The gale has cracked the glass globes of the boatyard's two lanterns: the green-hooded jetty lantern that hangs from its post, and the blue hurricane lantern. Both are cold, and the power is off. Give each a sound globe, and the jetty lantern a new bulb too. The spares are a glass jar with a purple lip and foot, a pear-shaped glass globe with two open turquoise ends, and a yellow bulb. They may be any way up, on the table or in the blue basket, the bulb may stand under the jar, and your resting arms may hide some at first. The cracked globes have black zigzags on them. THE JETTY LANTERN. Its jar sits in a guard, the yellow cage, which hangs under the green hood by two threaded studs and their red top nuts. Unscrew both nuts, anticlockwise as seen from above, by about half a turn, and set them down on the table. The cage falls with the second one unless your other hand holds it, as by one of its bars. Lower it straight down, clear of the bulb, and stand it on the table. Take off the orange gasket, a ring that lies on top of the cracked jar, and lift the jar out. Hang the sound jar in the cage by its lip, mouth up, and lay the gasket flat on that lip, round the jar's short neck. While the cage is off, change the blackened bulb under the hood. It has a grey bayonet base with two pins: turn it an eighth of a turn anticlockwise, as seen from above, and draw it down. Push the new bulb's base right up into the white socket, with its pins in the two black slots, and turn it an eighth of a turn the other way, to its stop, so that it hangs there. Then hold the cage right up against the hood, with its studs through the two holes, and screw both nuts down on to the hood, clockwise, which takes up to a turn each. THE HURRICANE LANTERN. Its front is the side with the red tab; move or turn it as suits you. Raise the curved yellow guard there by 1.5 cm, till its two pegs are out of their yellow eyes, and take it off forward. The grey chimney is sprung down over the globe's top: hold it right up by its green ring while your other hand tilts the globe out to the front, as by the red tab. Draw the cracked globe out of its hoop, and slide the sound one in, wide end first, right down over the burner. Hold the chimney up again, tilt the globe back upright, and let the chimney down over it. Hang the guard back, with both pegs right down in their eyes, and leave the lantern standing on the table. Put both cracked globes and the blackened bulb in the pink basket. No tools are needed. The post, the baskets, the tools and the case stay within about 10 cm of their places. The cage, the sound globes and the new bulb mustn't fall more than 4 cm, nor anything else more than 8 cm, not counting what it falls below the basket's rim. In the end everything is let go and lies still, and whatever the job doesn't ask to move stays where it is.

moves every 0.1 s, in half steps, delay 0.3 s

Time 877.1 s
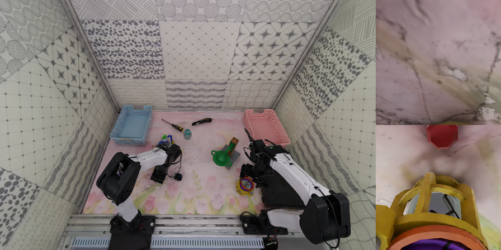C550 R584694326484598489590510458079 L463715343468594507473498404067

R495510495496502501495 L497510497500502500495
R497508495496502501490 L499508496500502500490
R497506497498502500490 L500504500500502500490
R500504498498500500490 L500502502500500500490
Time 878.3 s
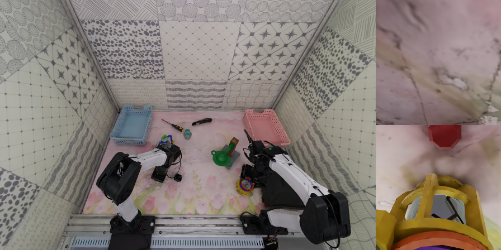C550 R583695325483598488589510456066 L463716343468594507472498404051

hold
R505486497496500499500 L497486495498500500500
R508470492493500498500 L493474489497500503500
R510458499498500499500 L497462495498500500500
R510446508502500500500 L503452503501500498500
R508456508 L507454511505500497500
R509470504 L506462509505500497500
R507482496 L502474501
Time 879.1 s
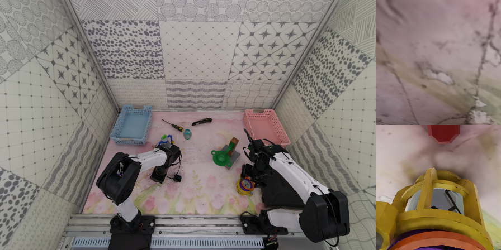C550 R583692326483598487590509456066 L463715342467594505472495404051

R508486498 L502478500
R506486500 L502478501
R507486502 L503478503
R505488503 L503480503
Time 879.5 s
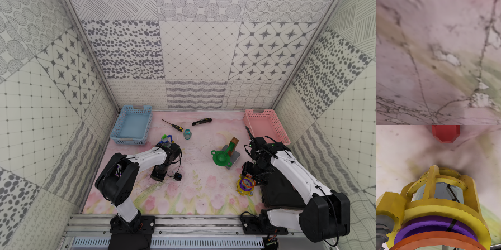C550 R584690326483598487589509456066 L463713342467594506472496404051

R504492501 L503488503
R504496499 L500496500
hold
hold
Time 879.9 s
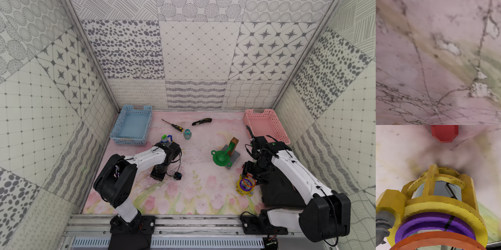C550 R584689326483598487589510456066 L463710343468595507472498404051

hold
hold
R497488495502494500500 L513500501501498489500
R491480490502488500500 L523500502501494479500
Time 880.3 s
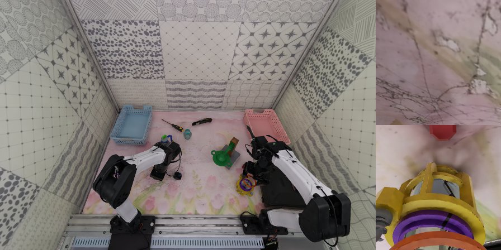C550 R584689326483598487590509457066 L463710343468594507472498404051

R487474483501484498500 L534500504500492469500
R484472477501480496500 L540504504501492463500
R473476468501468496500 L545502507501490456500
R465480461503458495500 L551502506502488450500
R458484457505452497500 L552502503500488444500
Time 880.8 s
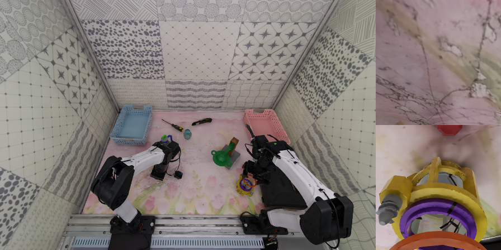C550 R583685325484598488592510462066 L466709343477597507475501403051

R457484459507450496500 L556500500500488442500
R452484467510450498500 L559498504499488440500
R450486475512450499500 L561496505501490440500
R449492478513450501500 L564496507503490439500
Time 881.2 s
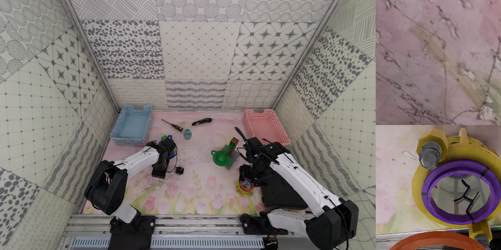C550 R575681319488598487598511486066 L470708344498600507484507402051

R451496479513452501500 L564494508503490439500
R450502484515450500500 L565490512505488437500
R446508491517450502500 L566486516505488437500
R444518500517450502500 L567484518506488434500
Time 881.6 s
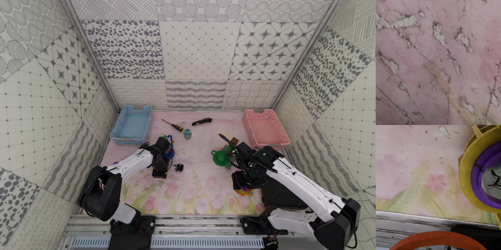C550 R567680314491599488598511514066 L476709343522597508492510401051

R444530506515450502500 L567480520508488434500
R444548516515448502500 L568480522508488434500
R445562520515446502500 L566476523508488436500
R451580525515446500500 L567474526508490436500
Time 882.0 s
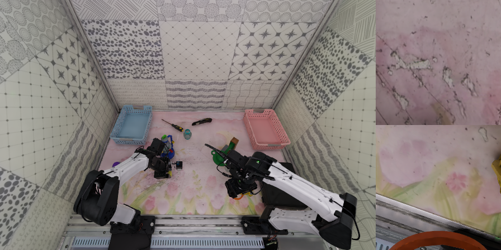C550 R559680311493599492591510541066 L483709344545589511502512401051

R452590531514446498500 L563474529509490438500
R461570526513460501500 L552474526508492450500
R462572528513458503500 L550478526509494454500
R460576529513456503500 L550484525508496457500
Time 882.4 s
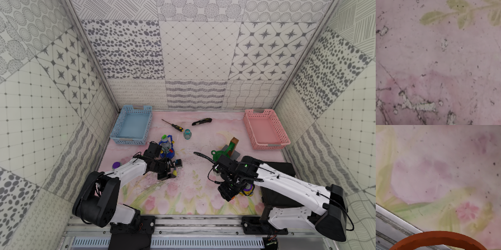C550 R552689313495600495578507563066 L490709345564575516513511401051

R467572523511462501500 L542490520505498462500
R473582517508464498500 L543492522505498464500
R476588512506464500500 L544488528507496463500
R481578507504470499500 L539490523506498467500
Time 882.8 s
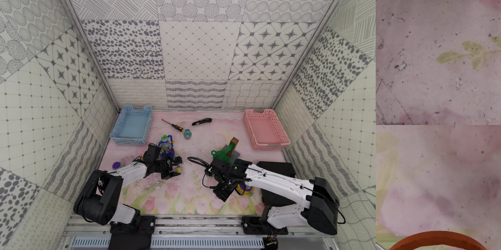C550 R548699317496600497565505576066 L495709348574563521520509402051

R491568498501480498500 L543490522506500467500
R497556495501488498500 L546488526508500465500
R500542494501492498500 L546494527508498465500
R502534493499494496500 L544498526508498467500
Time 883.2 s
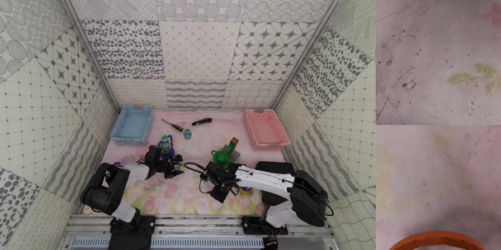C550 R546709318497600498554504584066 L499710351580555525525507403051

R500522494 L536502520509498471500
R500520494 L531504515510500475500
R502520493 L524506506507502480500
R504520493 L519498501508504483500
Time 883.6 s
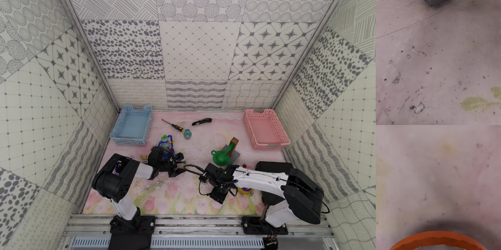C550 R546712318497600498552503585066 L504713355584546527529503404051

R504518493 L514496497507506488500
R502510493 L513498493508506490500
R500504498 L510508489504506493500
L509514487502506493500
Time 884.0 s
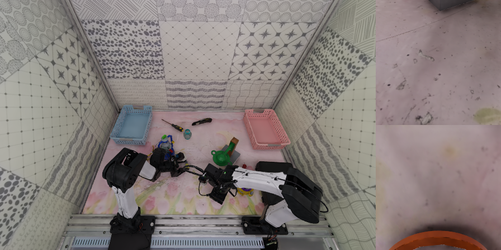C550 R546714317498600497552503586066 L506716357586542530532502405051

L507516486500506494500
L506514484500506494500
L507508486502506493500
L507502486504506493500
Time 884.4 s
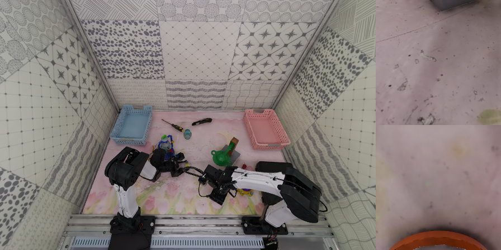C550 R546714317498600498551503586066 L506718357586542529532501405051

L507500486502506493500
L507500486502506493500
L507500486502506493500
L507500486502508493500
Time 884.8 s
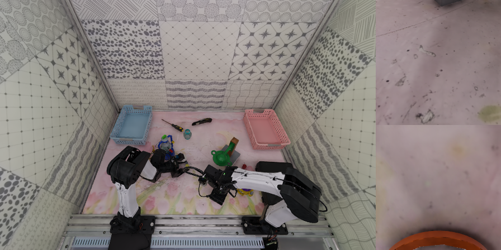C550 R546715317498600498551503586066 L506719357586542529532501405051

L507500488503506495500
L506500492
L503500495
hold
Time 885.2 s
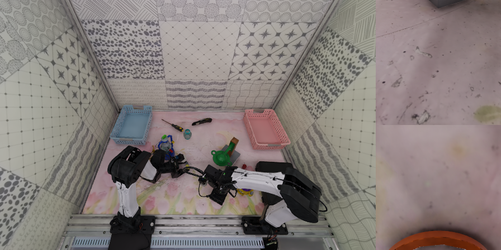C550 R546715317498600498551503586066 L507719356587540528530501405051

hold
hold
hold
R502500500500500500516 L500500500500500500517
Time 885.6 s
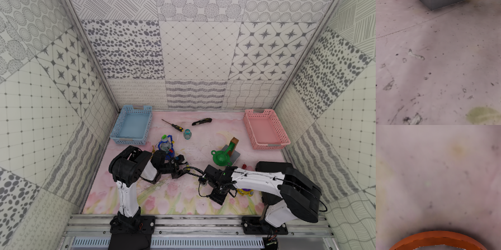C550 R546715317498600498551503586066 L507719355588539527529501404051

R502500500500500500516 L500500502500500500517
R502500500500500500511 L500500502500500500511
hold
hold
hold
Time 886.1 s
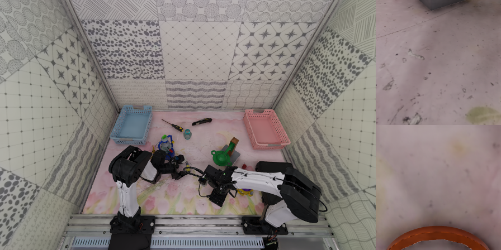C550 R546715317498600497551503586081 L507719355588539527529501404067

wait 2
R503464497500502500500 L501464512506496500500
R509432494500504498500 L503430522514492498500
R518406489500512500500 L520418515515488494500
R519394487503520503500 L535420508514484488500
R530408480500524502500 L540448496505484488500
R544420470497528497500 L539460490503482487495
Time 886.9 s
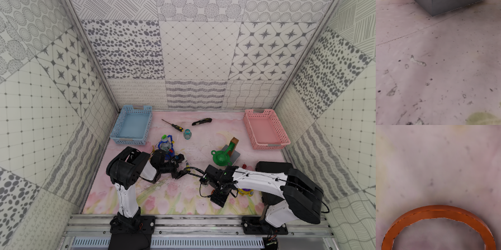C550 R548709316500600497552503585081 L508712357588536530530505405067

R551426464496532493500 L542452494504482484495
R554422461496534493500 L546444493506482482491
R538438472497526495500 L532450502506484484493
R540434479500532498500 L543438499509478479490
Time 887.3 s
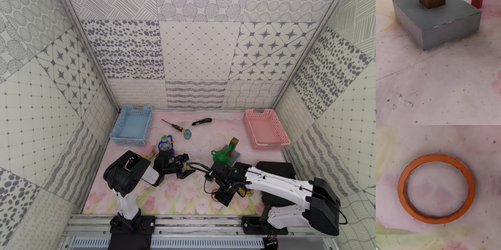C550 R554697313499600497562503578081 L517708352589533531532503405063

R545426482500540500500 L559426495512474472491
R547428498503544505500 L574422483513476470490
R543438514506544509500 L569424489511474470490
R536456522506538507500 L554436503508472475493
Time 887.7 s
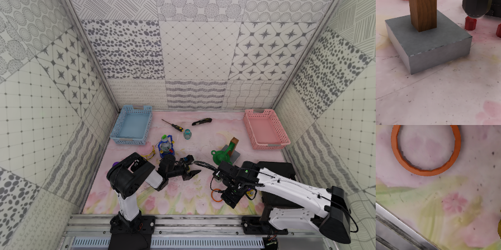C550 R560688309501600495573502568081 L526703348590526535536502407050

R543478532503536503500 L532448519507476480500
R548488543500534502500 L511460528507478486500
R547494546500530502500 L497474530506482490500
R537500540500520502500 L496478526504486493500
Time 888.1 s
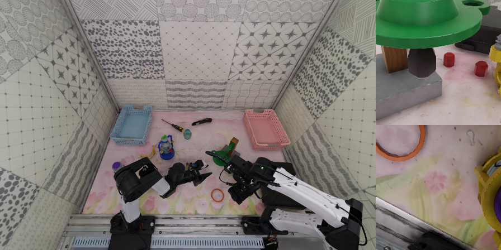C550 R568682311498600498586503550081 L538695342591516538539501408041

R525504535500512502500 L496478524504488493500
R519508532500508502500 L497480519504490493500
R512508532502506501500 L498482515505492495500
R509506529 L499486511503496497500
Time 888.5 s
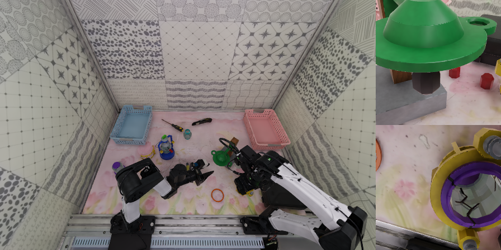C550 R576682318499600497594502533081 L537694343589514543543501410041

R506506525503502503500 L500494506
R506506523503502503500 L500496502
R505506521502504501500
R505506521
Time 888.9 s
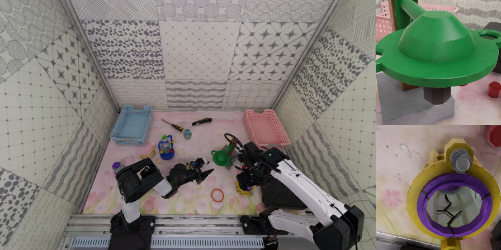C550 R579683321499600497596502529081 L538692345588511546546501411041

R505506519502504501500
R504504516
R499502513
R499502511
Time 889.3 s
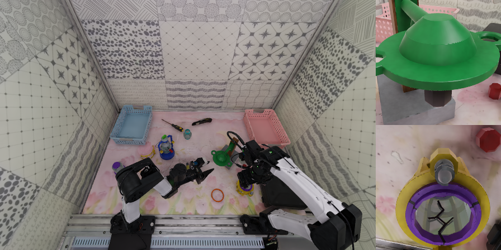C550 R580684323499600496597502526081 L537692345588511546546501411041

R498500509
R498500509
R498500509
R498500507
R497500505
hold
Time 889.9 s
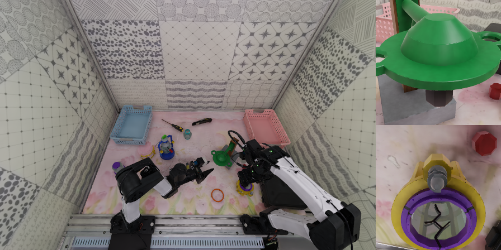C550 R581684324499600497597502525081 L537692346588511546546501411041

hold
hold
hold
hold
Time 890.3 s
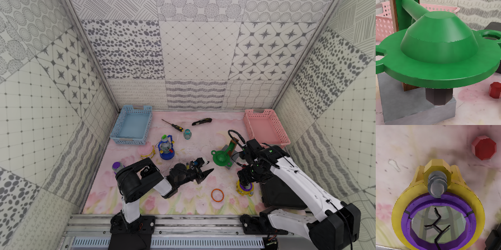C550 R581684325498600498597502526081 L537692345588512546546501411041

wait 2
R498520507502498501500 L522506513498498500500
R493542514507498502500 L542510526499496502500
R494556510505496503500 L560512532
R494554510 L563532529495498505500
R496542507502498501500 L555540513494502508500
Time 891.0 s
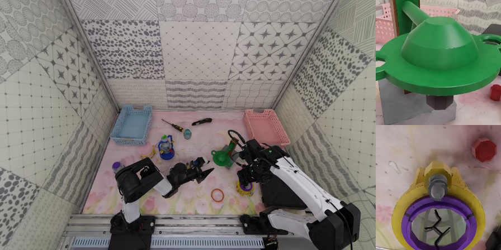C550 R580687325498600498597502526081 L540689348588509547547502412041

R499536502 L548530509495502505500
R500522500 L529522501
R500510500 L520518497
R499500504 L513514495
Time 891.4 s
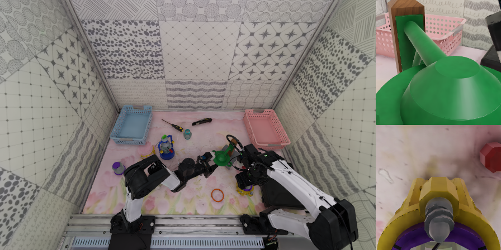C550 R580695325498600498596502527081 L548690353588510547547502412041

L511514495
R500500502500500500495 L511514495500502498495
R500500500500500500495 L511514495500502498495
R500500500500500500490 L509512494500502500490
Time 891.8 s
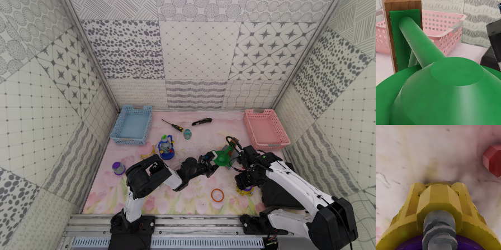C550 R580696325498600498596502527081 L549691353587511547547502412041

R500500500500500500490 L503506495498500500490
R500500500500500500490 L500502498500500498490
R500500500500500500490 L498502500500500498490
R500500500500500500490 L498502500500500500490
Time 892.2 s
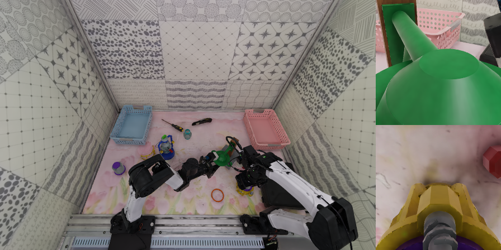C550 R580696325498600498596502527069 L551692353588511547547502412028

R500500500500500500490 L498504500498500500490
R500500500500500500495 L498504500499500502495
R500500500500500500495 L498504500499500502495
R500500500500500500495 L498504500499500502495
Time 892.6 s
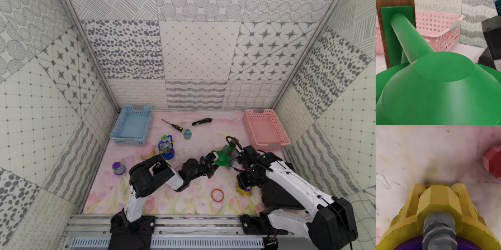C550 R580696325498600498596502527063 L551692353588510547547502412024

R500500500500500500505 L498504500499500502505
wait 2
R501486496498500499500 L495504503499490502500
R504472491 L494506508499480502500
R505458486493500498500 L489506513499472502500
R505448486493500498500 L486508516499464502500
R505430488 L486510516497458505500
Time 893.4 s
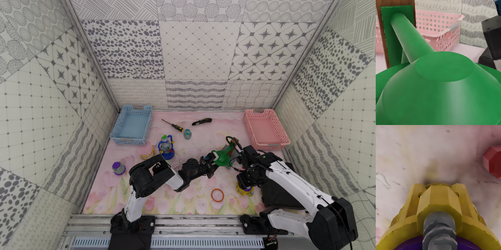C550 R581696324499600497596502527063 L551692353587510548548502413024

R505420488 L483510515497450505500
R502410493500500500500 L481510515497446505500
R501408498 L481512515497444505500
R520416507507500502500 L481512515497448505500
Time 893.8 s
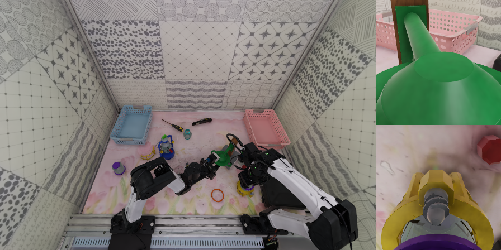C550 R581688324499600496596502527063 L550692353578510561562502421024

R539424517513500503500 L481512515499450504500
R544442518513500503500 L483510513499456504500
R543450532515500500500 L483510513499458504500
R541456549516500500500 L483512513499460502500
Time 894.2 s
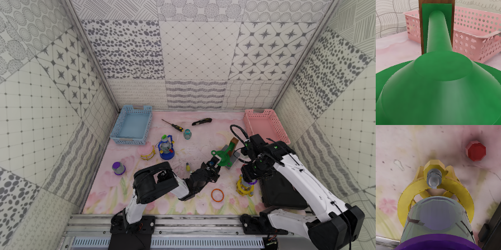C550 R583675328497600501597502525063 L549692353563511577577503437024

R545458565518504499500 L482512511499460502500
R529472550514500498500 L482510511499468502500
R524476560515500500500 L485508508499472502500
R521474573515504500500 L491504506500472500500
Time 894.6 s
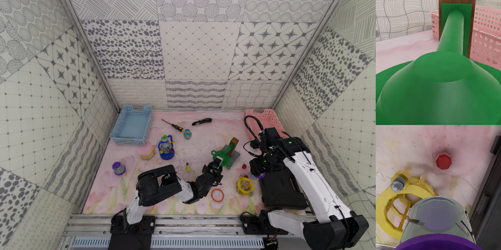C550 R591669333497600508598501521063 L549692353549511586587503450024

R528470592516510500500 L495502505500470498500
R517474574515508500500 L495502505500476498500
R519480574515508500500 L497500503501484498500
R524480577513510501500 L499496502501492496500
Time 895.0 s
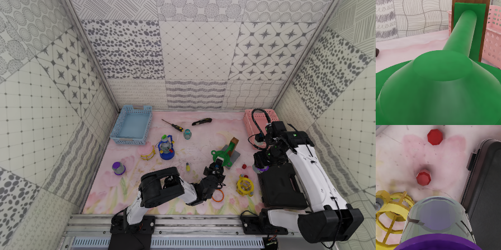C550 R596667342498599511599500517063 L549692353539511591592503460024

R531480591515514500500 L500494502501494496500
R523484575513510501500 L500494502501496496500
R525486572515510500500 L501498504501496496500
R531486575515512500500 L501502504501496496500
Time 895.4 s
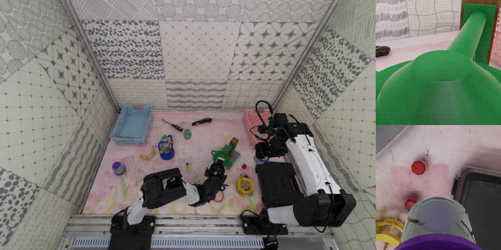C550 R600666352499599514599500511063 L549692353535511593593503464024

R541488587515516500500 L501506504501496496500
R531490573512512499500 L500506502501496496500
R532494570512512499500 L500508502
R539494573514512498500 L499514502
